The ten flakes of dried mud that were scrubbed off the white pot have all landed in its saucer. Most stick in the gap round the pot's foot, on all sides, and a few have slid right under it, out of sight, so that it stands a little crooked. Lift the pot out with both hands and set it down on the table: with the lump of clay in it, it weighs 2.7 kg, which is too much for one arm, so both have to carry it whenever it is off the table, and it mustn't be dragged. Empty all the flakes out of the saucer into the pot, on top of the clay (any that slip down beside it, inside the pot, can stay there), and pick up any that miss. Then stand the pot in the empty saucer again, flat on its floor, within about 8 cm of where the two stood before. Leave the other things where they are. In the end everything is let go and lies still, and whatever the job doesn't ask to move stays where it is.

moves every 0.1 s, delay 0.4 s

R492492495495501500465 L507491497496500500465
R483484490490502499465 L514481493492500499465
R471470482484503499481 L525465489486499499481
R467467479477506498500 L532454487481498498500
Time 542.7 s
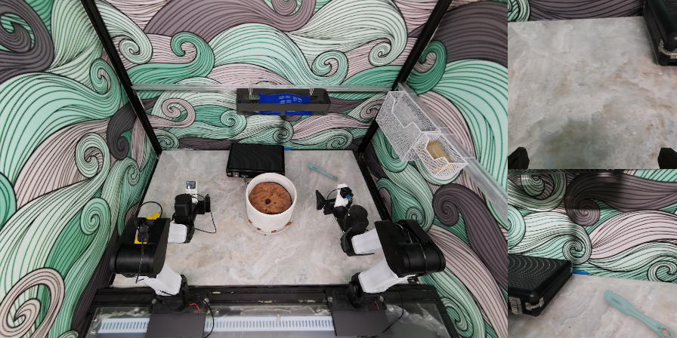C549 R581685379481507598598498519093 L441701385499543590600506498093

R469482476468509497500 L534459480474497499500
R473500473460511494500 L530472471468495500500
R483516474459512492500 L524488465465494501500
R492520474463512491500 L519494462467494502500
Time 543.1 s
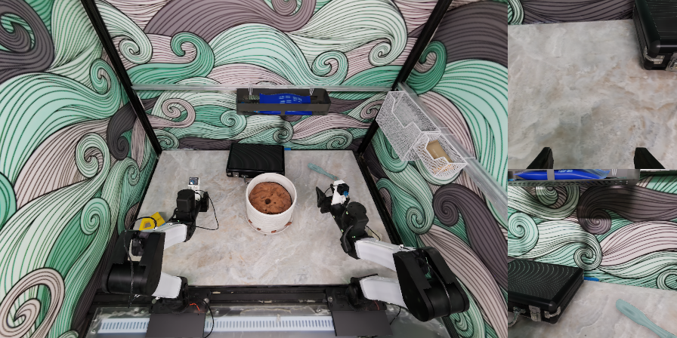C549 R574676376479508597598498521058 L445696384501546589600505496059

R498519477469512492500 L515497465470494502500
R497516478472511493500 L517499466472494503500
R496509479475510495500 L521496468474495503500
R496504481478509496500 L521492469477495503500
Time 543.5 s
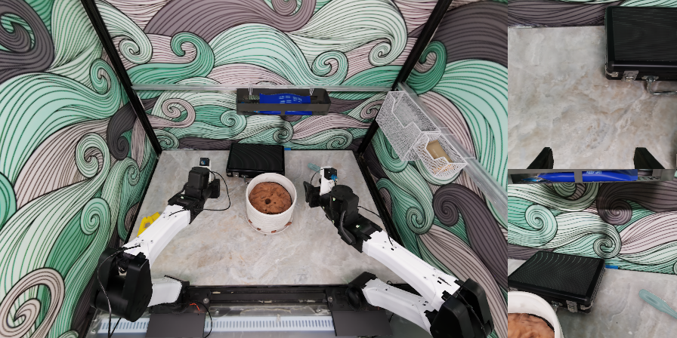C549 R557660370479532592598504521058 L461674382504561579600501494058

R497505482479508496500 L523493469478495503500
R497508482479508496500 L524496468479495503500
R497509483480507496500 L524499469480495503500
R497509483481507496500 L524502469482495503500
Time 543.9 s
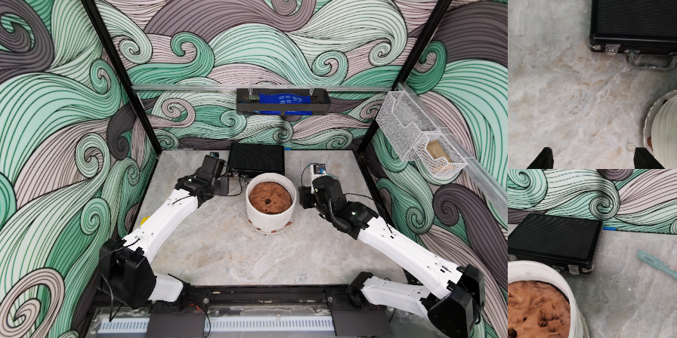C549 R552662365487556582599502514058 L471669376504576564600499495058

R497508484483506497500 L521504471484495503500
R497507485484505498500 L518505473486495503500
R498507486486504499500 L514504477488496503500
R499505488489503499500 L508503482491496503500
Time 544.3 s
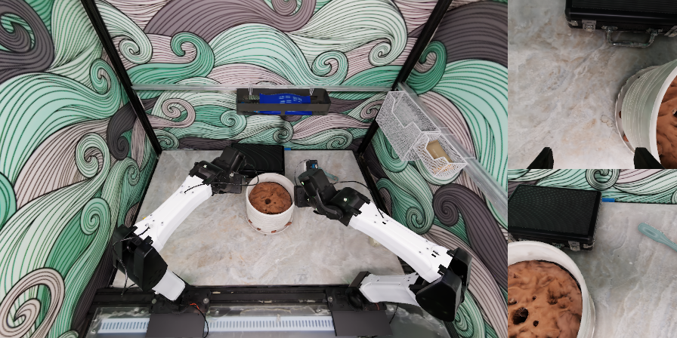C549 R548663362493571570600501508058 L482665370504586551600498495058

R498503489491502500500 L506502485492497503500
R498502491492502500500 L506502486493497502500
R497500492493501500500 L506501487493498502500
R497500493494501500500 L506502487493498502500
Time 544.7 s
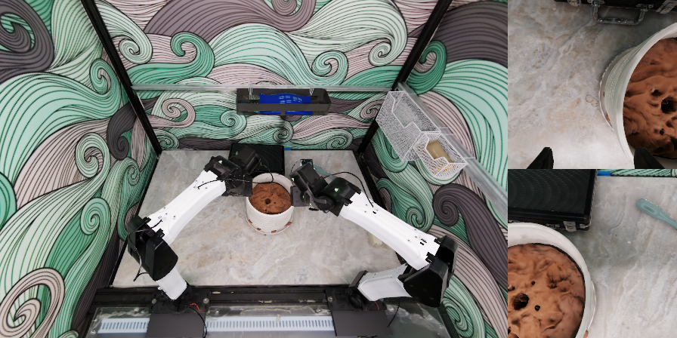C549 R547665359498580560600500503058 L490666365503591542600498497058

R497500493494501500500 L505502488494499502500
R497500493494501500500 L504502488494499503500
R497500493494501500500 L504502488494499503500
R498500494495501500500 L503501490495499503500
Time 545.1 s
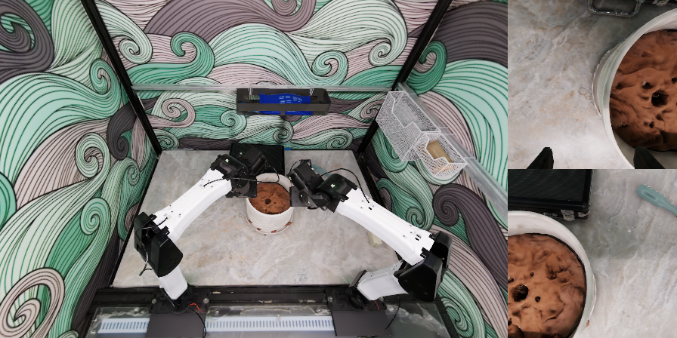C549 R546666358499584554600500501058 L494666363502592539600498499058

R499500494497500500500 L500501491495499502500
R500499495 L497501492496499502500
R500499496 L496501493496499503500
R500498496 L496501493497499503500
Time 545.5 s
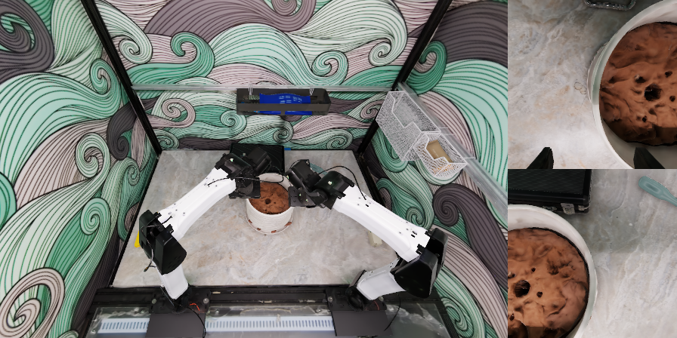C549 R545667357500586551600500501058 L496666362502593537600498499058

R500498496 L496501494497499503500
R500498496 L497501494497499502500
R500498498 L498501496
R500498499 L499501498
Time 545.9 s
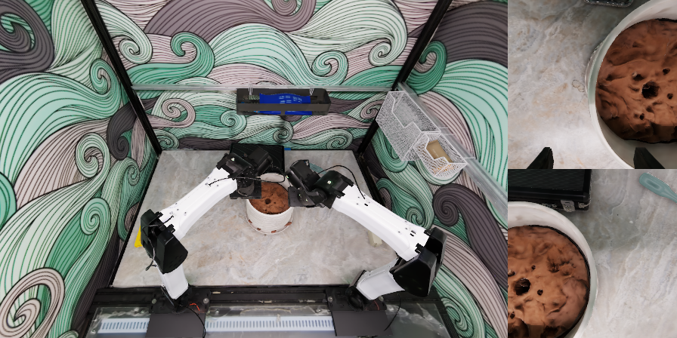C549 R545667357500587550600500501058 L497666361502593536600498499058

hold
hold
hold
hold
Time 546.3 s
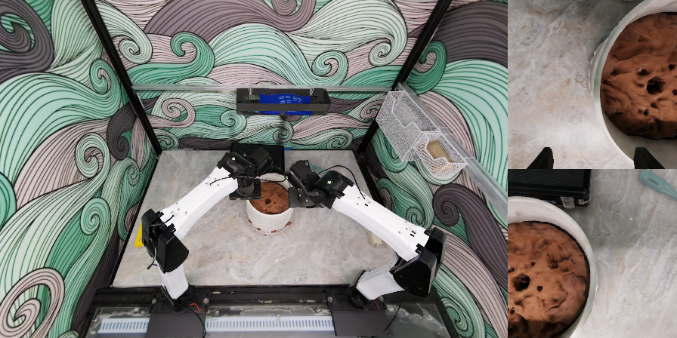C549 R545667356500587548600499501058 L496666360500594533600500501058

hold
R500503512497500500489 L501507508501501500488
R500506524494500500489 L502515515501501500488
R499518531493500499494 L502524522501500500494
R502531531493499498500 L501532525
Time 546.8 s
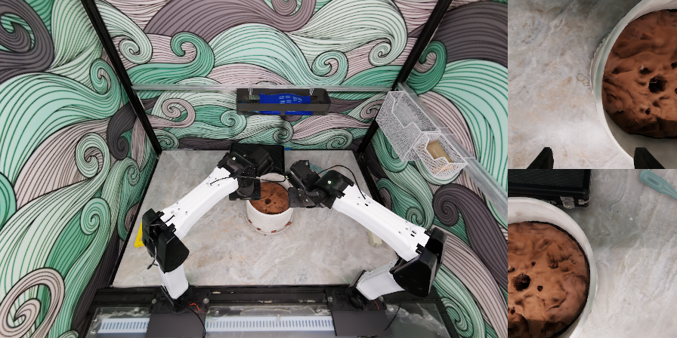C549 R545667356500587548600499501058 L496666359500594533600500501058

R501528517495498498500 L498526520
R499526515498497499500 L498523518
R500527513 L499521515
R501527512 L498520513
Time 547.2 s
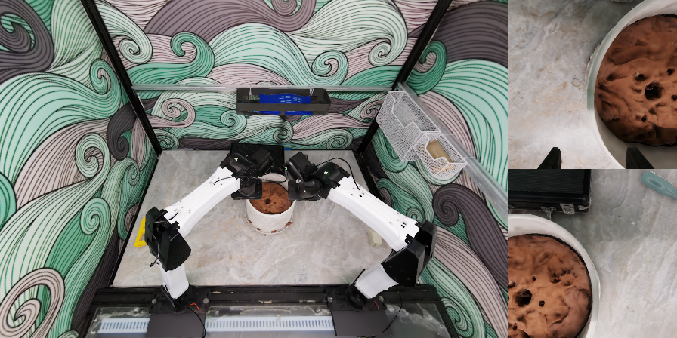C549 R545668362500589545600501499047 L498670362500594533600500500047

R502528512 L496521512
R501525512 L496519511
R502523511 L496517510
R502522510 L496516509
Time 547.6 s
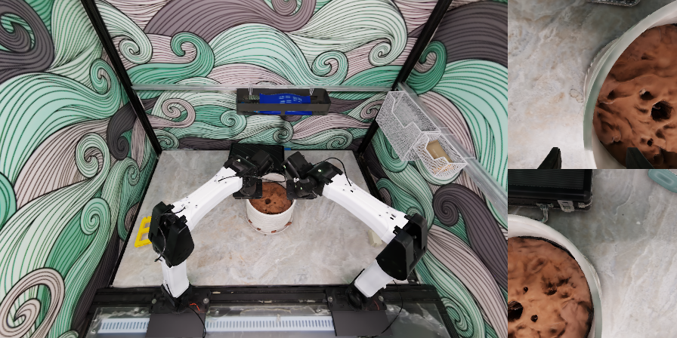C549 R544674366500590543600500500047 L498676367500594534600500500047

R502519507 L496513507
R503518506 L495513506
R503519506 L495513505
R504520506 L494514505
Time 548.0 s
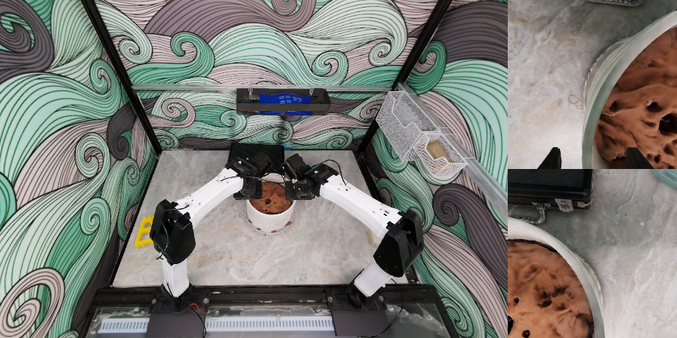C549 R544679369499590543600501500047 L498680369500594534600500500047

R504521506 L494514505
R504519505 L494512505
R504516504 L494510504
R504513503 L494508503
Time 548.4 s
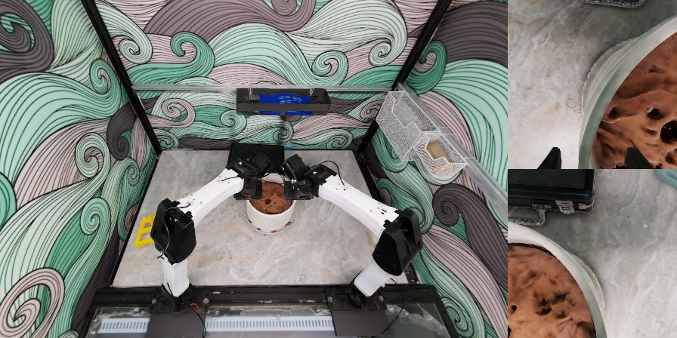C549 R544681370499590544600501500047 L498682370501594534600499500047

R505513501 L494508502
R505513501 L493508502
R504512501 L493508502
R502507501 L494506502
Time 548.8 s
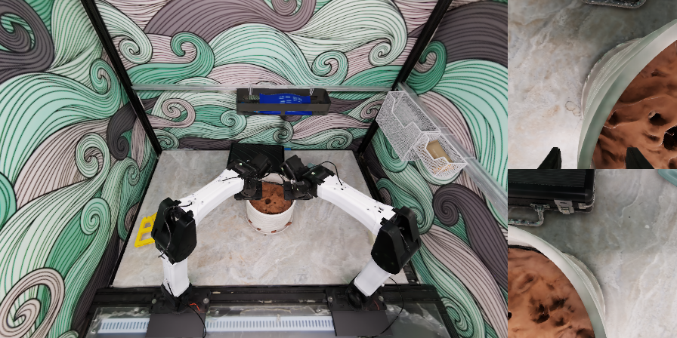C549 R543682371499590544600501501047 L499683371501594534600499500047

R500502500 L497503501
hold
hold
hold
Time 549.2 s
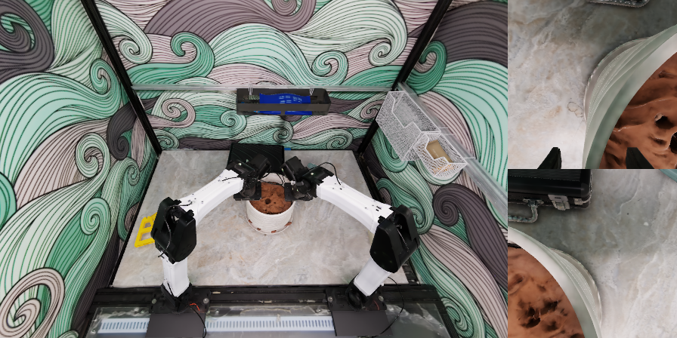C549 R545685371500591542600499501047 L497685371500594533600500500047

hold
R500499499500501500460 L500500500499500500460
R500499500500501501460 L500500500499500500460
R501499500500501501474 L500500500500500500474
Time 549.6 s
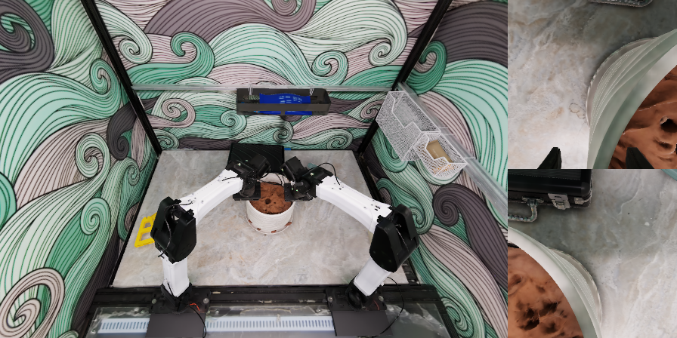C549 R545686372500591542600499501047 L497685371500594533600500500047

R498499500500499501491 L501499500500501500491
R498499500500498501492 L501499501500503500492
R498499500500498501492 L501499500500503500492
R498499500
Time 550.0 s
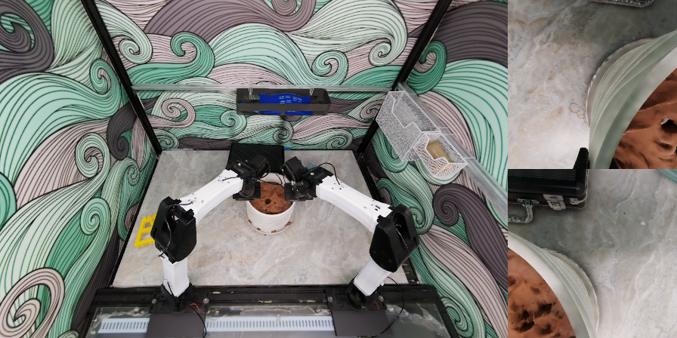C549 R545686372502591542600498499009 L497685371499594533600500502009

R498499500
R498499500
R498499500
R498499500
R498499500
R498499500
hold
hold
hold
R498499500
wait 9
R499493502502499500492 L500493503502501501492
R499487505504499500492 L500487505504501501492
R500474508507500500492 L500474509507500500492
R500462512510500500492 L501461512510500499492
R499448512511500500492 L500447513511500499492
R498433512512500499492 L499434512512500499492
R488427507513500499492 L486429505513500498492
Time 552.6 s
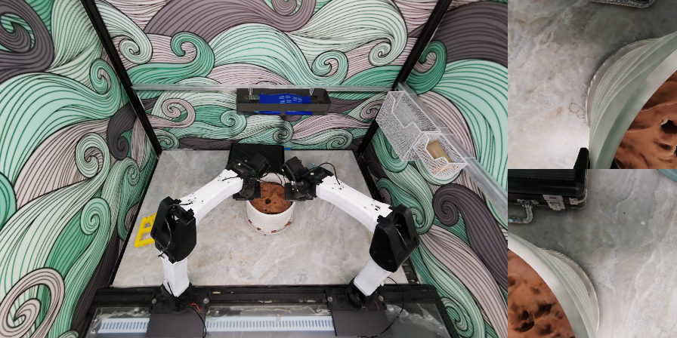C549 R545686372502591542600499499009 L497685371500594533600500502009

R477424502516500499492 L476428500516499498492
R479435502517501499492 L477438501517500498492
R471444496516501500492 L469445494516499498492
R466451491516501500492 L464452489516499498492
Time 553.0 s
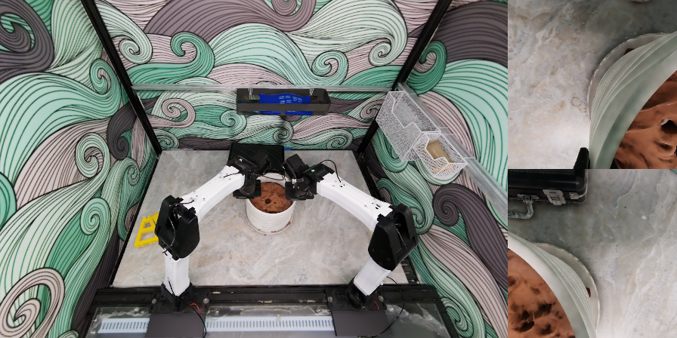C549 R545683371501593538600500499009 L497682371498596529600502501009

R466454490516501500492 L464457489516499497492
R464454489516501500492 L463457488516500497492
R465454490517502499492 L464457489517500496492
R468453491518502498492 L466458491518500496492
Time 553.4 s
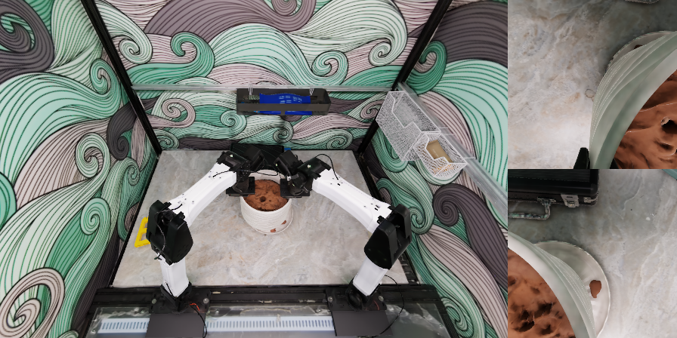C549 R539677368501593538600499499009 L490676367498596529600502501009

R468455490518502498492 L467460491518500496492
R470456490518503498492 L468462491518501496492
R471458490518503498492 L469464492518501495492
R471460489518503498492 L469465491518502495492
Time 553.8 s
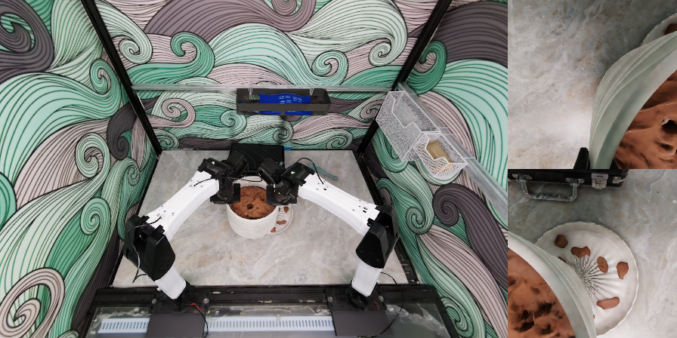C549 R525677360499593536600501500009 L477675359496596526600503502009

R471461488518504498492 L470467491518502495492
R474462489518504497492 L473468492518502495492
R476466489518504497492 L474472493518502495492
R478470490518504497492 L475476494518502495492
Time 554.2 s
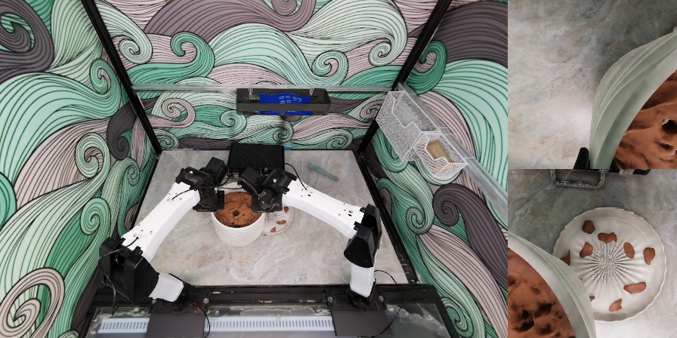C549 R512677353499593536600501501009 L464675351496596526600504503009

R483472493518505497492 L480478499518502495492
R490482497518505497492 L487488503518503495492
R496489501519505497492 L493495508518503495492
R504486507519506497492 L500493514518503494492
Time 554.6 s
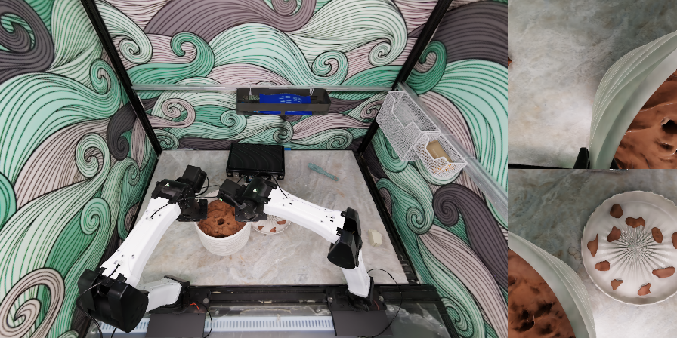C549 R499678345498594535600501502009 L450675343495596526600504504009

R508488513519506497492 L505493520518503495492
R510486518520505498492 L508491524519503495492
R511484520520504497492 L509488526520503495492
R512484520519504497492 L509489526519502495492
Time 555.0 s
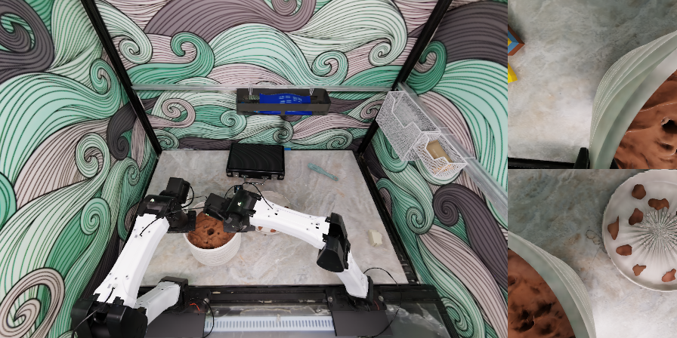C549 R491684338498594534600501503009 L443682336495597525600504505009

R512488520517504497492 L509492527516502496492
R512491521516504497492 L510495528515502496492
R512491522516504496491 L510496528514502496492
R512494521514505495491 L510498527513501496492
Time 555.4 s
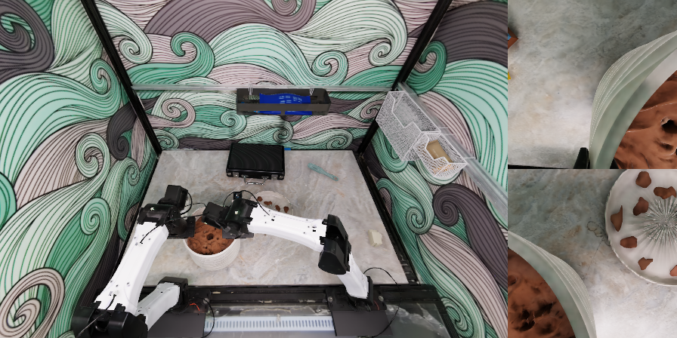C549 R490688336498593536600501502009 L442686334496596526600503504009

R513496520512505494491 L509500526511501496492
R513499519511505494491 L509502525510501496492
R513499519511505495491 L510501525510501496492
R513500517509505494491 L510502523508501496492
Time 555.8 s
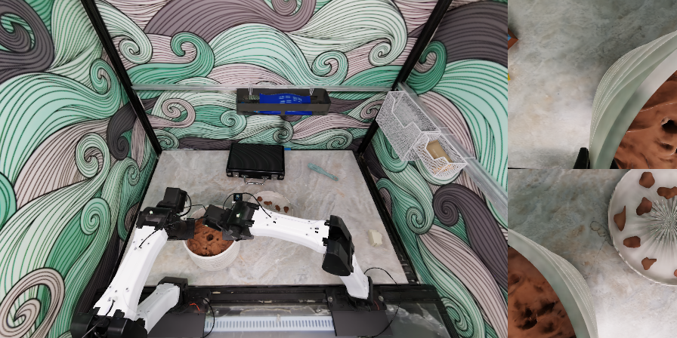C549 R490688335496593537600503503010 L441686334496596528600503503009

R514500514506505494491 L510502521506501496492
R514500514506505494491 L510502521506501496492
R514500514507505494491 L510502521506501496492
R514500515507505493491 L510502521506501496492
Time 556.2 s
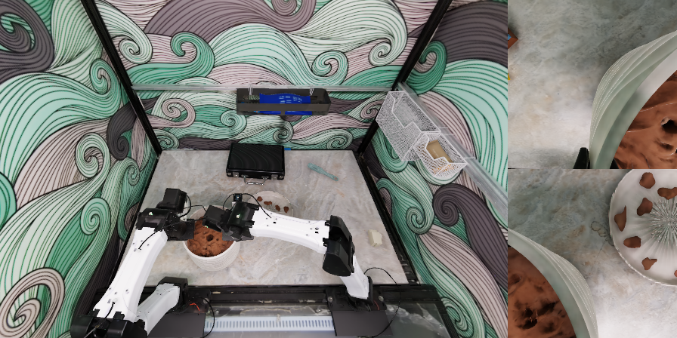C549 R490688335495593537600504503010 L441686333497596529600503504009

R514500515507505494491 L510502521506501496492
R514500515507505494491 L510502521506501496492
R514500515507505493491 L510502521506501496492
R514499515507505494491 L510502521506501496492
R514499515507505493491 L510502521506501496492
R514500515507505493540 L510502521506501496540
R514500515507505493540 L510502521506501496540
R515499515508507494535 L510500520507498495535
R513499511508509495507 L505497510506492495509
R510499509508509496500 L503497503504490496505
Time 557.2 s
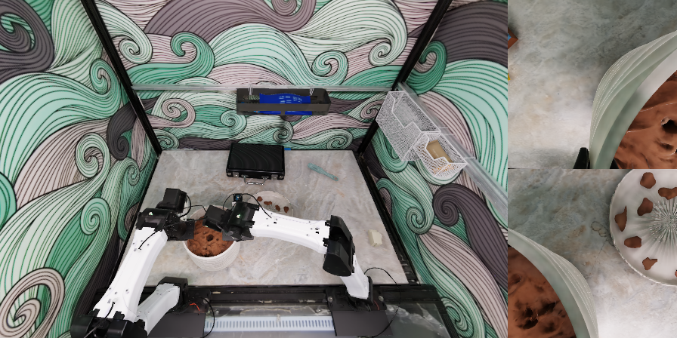C549 R490688335495593537600504504015 L441687334497596528600503502014

R509499508507509497500 L500499499501490497500
R506499507506508498500 L499501497499490497500
R504500506505506499500 L498502497498491498500
R500490501507504499500 L497496495498492498500
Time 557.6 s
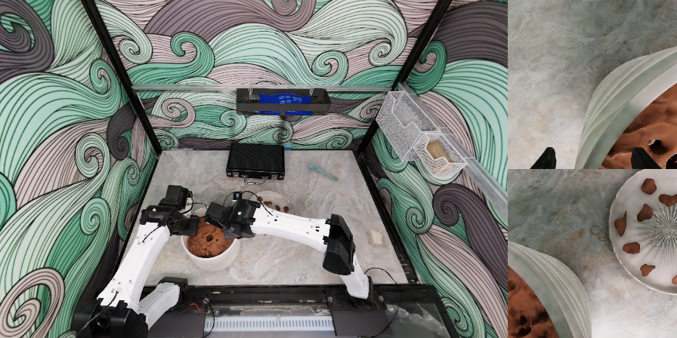C549 R491688337496593538600502506055 L444687339501594533600501493055

R497480495508502500500 L497491493498494499500
R494459487514500501500 L496479489499496500500
R495444482518500501500 L495467487
R513459494511501502500 L495462487
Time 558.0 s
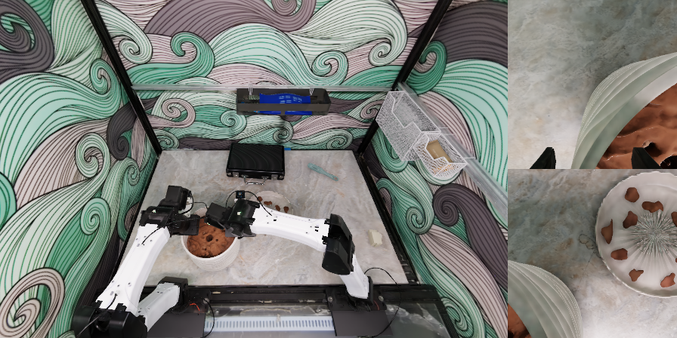C549 R493688339501591542600499500055 L444687339501594534600499498055

R531480509502503503500 L494467486
R547500521494504503500 L494473484
R533496520495503506500 L495483487497499500500
R522497515492500510500 L491483489
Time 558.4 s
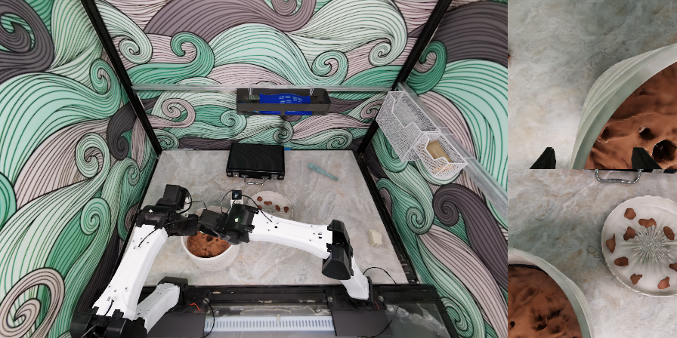C549 R489676335498584554600502500055 L444682337501594534600499500055

R517503511490497512500 L488482489
R524513512486497511500 L486478490
R519508511488497510500 L490481492
R515506511489496512500 L488485492
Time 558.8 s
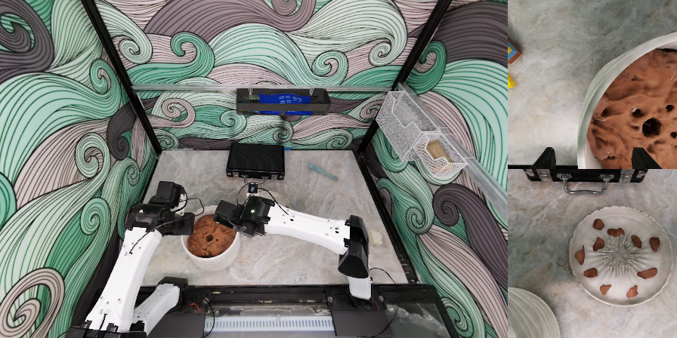C549 R503676341504585553600500492055 L443675334501594534600499501055

R515507510488495513500 L484489493
R521511511486495513500 L479488494
R515506510489496512500 L486489496500503500500
R514506509490495512500 L487491497500505500500
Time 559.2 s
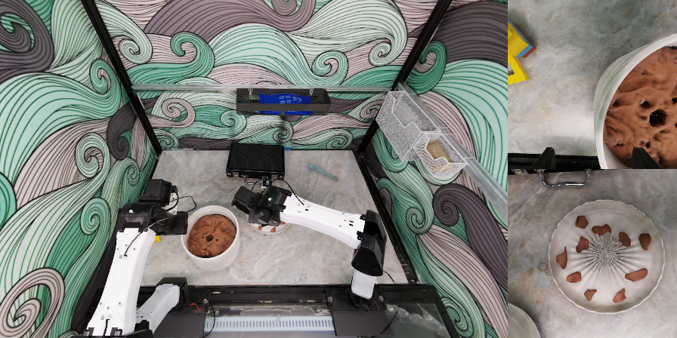C549 R513680347502590544599504488055 L439670332500594534600499503055

R514507508489494513500 L485493498500505500500
R520510511487495514500 L479494499500503499500
R516505510490495512500 L485494500501504500500
R514505509490494513500 L486494501501505499500
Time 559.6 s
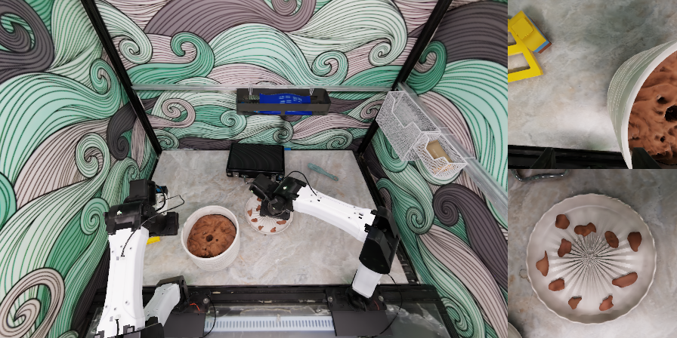C549 R522685352497594533598508484055 L433668330499594533600499505055

R512505507491493513500 L486493501501505499500
R513507507490494513500 L483493501501503499500
R514507508491495511500 L486494502501504500500
R505506503493494510500 L492494502502504500500
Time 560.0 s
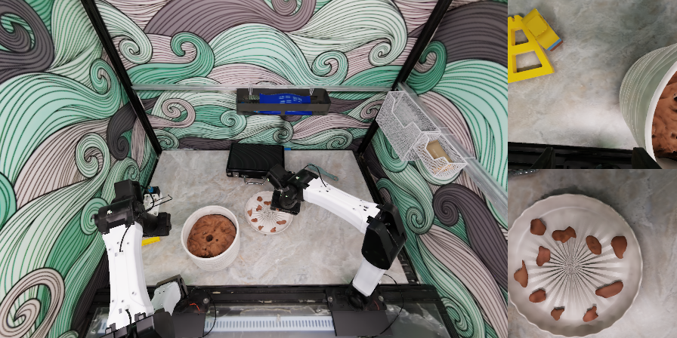C549 R532689358492597523597512480055 L427668330499595532600499505055

R501508500493493509500 L493493502502504500500
R500508499493494508500 L493493502502503499500
R502507500493495507500 L493493503
R502505500494496507500 L495494503
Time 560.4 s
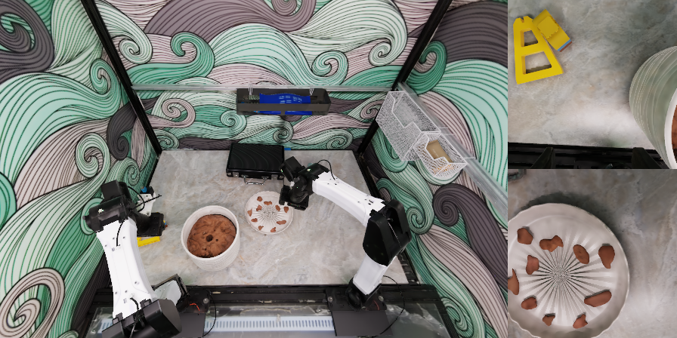C549 R539691362485598516596518478055 L421668330500595532600499504055

R500503500495496507500 L496494503
R499500501496496508500 L495493502
R498500501497496508500 L494493502
R498499502497496507500 L495493502
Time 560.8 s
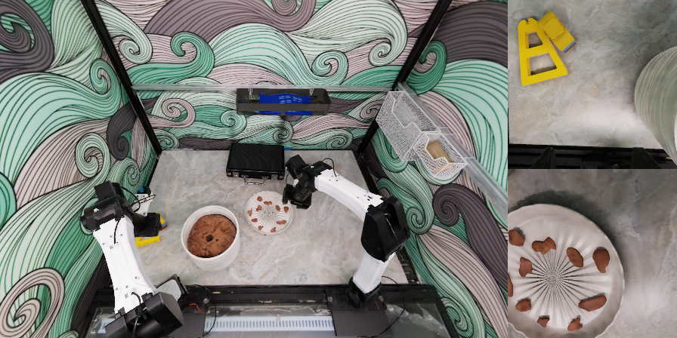C549 R542694364482598510596520478055 L419668330500595532600499503055

R495498501498496507500 L497494502
R493497500498496506500 L499494503
R492497498499496506500 L499494503
R492496498499496506500 L499494503
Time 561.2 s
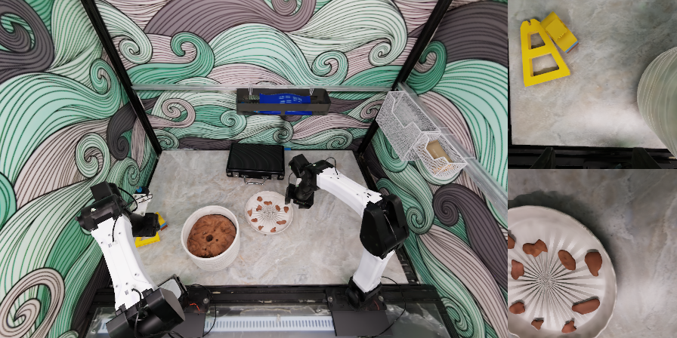C549 R544695365481598507595520477055 L417668330500595532600499502055

R493496498499496506500 L499494502
R493496498499496506500 L500495502
R494496499499497506500 L501497500
R495497500500498504500
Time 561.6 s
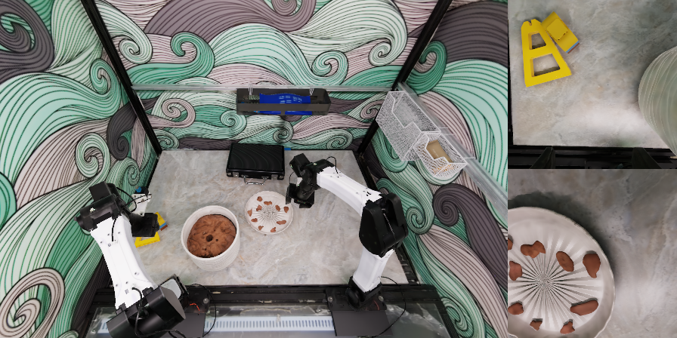C549 R545696365480598506595520477055 L417668330501595532600499502055

R497497500
R498498501
R499498501
R500498501
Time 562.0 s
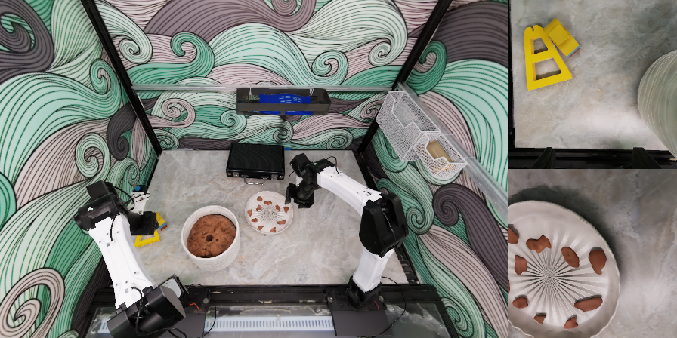C549 R543695365477597504595524479055 L417666331501594534600499501055

hold
hold
R505509499502501505470
R509519497503502510470
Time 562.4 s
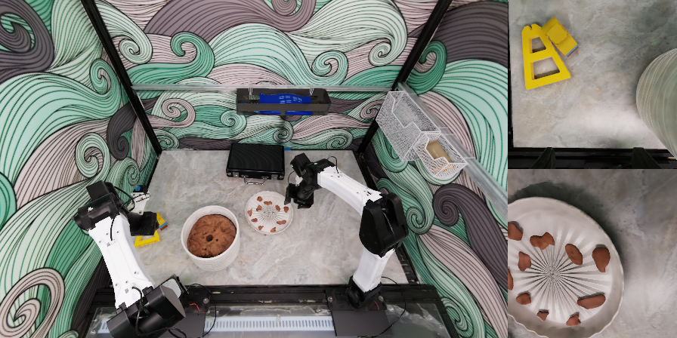C549 R543695365475597503595525480055 L417666330502594534600498501055

R514532494504502515484
R513534496505502518500
R504523502507500516500
R496518507508499514500
R491515509509499513500
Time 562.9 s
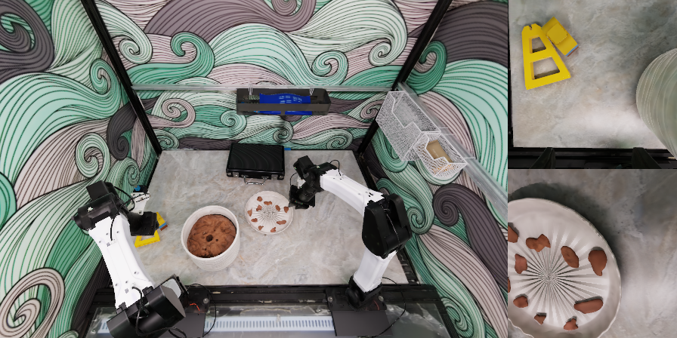C549 R544698364472596504594528479026 L417666330502594534600498501055

R493516505507499511500
R493515503504500508500
R492512505504499505500
R491513503502499503500
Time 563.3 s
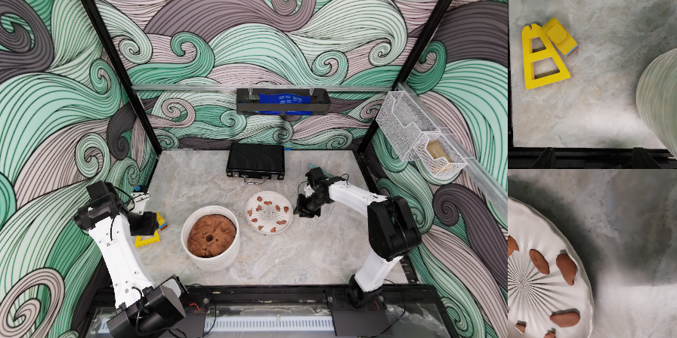C549 R549709362459591506588541475026 L417666330502594534600498501055

R492516499
R494518496
R494517494
R493517494
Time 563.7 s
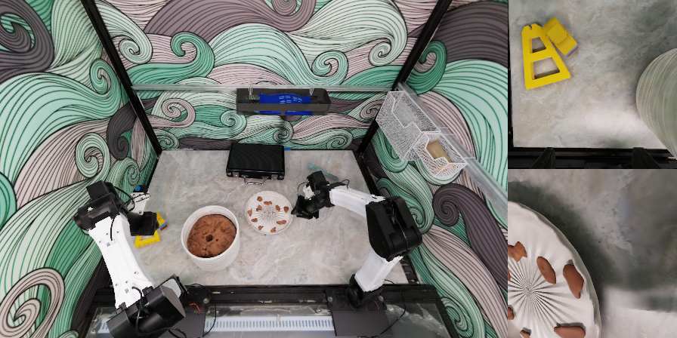C549 R548712364453587512585548478026 L417666330502594534600498501055

R493518493
R494517493497500501500
R497514492497501500500
R498512492497501500500
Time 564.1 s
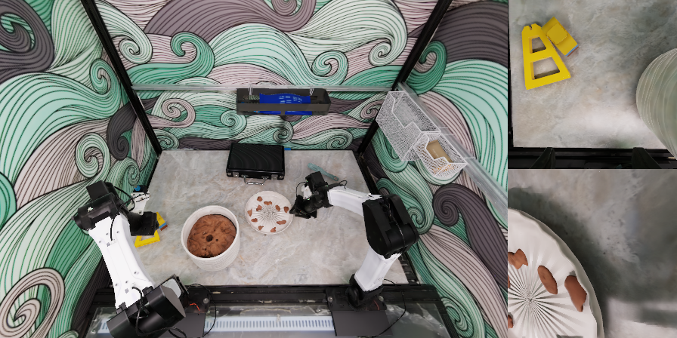C549 R547714365452587513585549479026 L417666330502594534600498501055

R498510492497501500500
R498510492497500500500
R498510492497500500500
R499509493
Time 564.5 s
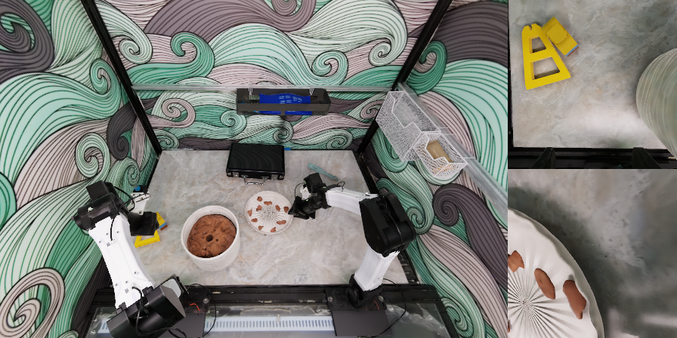C549 R546716365452587513584550479026 L417666330502594534600498501055

R499506495
R499502498
hold
hold
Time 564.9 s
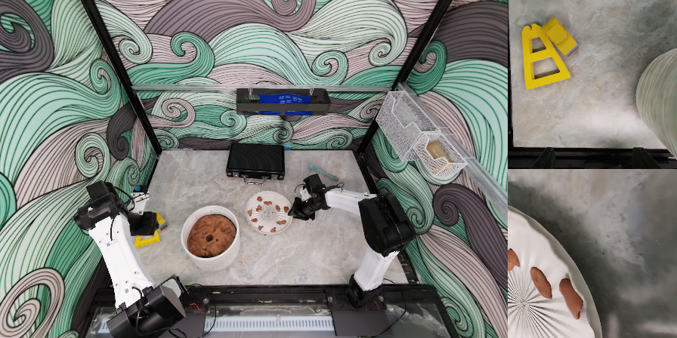C549 R545717364452587512584549479026 L417666330501594534600498501055

hold
hold
R500500500500500500474
R500500500500500500474
